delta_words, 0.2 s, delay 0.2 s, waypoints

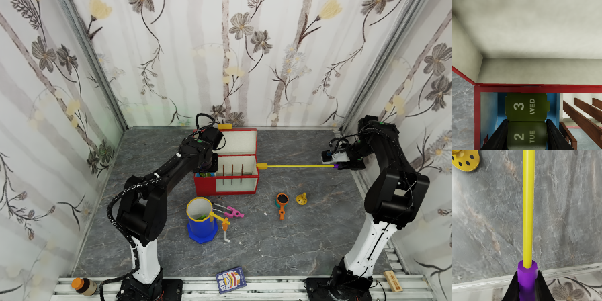R 471 754 541, -11 98 16, -2 -16 99, 15. L -72 761 534, -2 92 38, 100 0 5, 41. Camera 891, 1 77 63, 100 -1 0

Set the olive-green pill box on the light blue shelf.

R left 1 away 1 tipaway 0 close 15 L tipaway 0 open 13
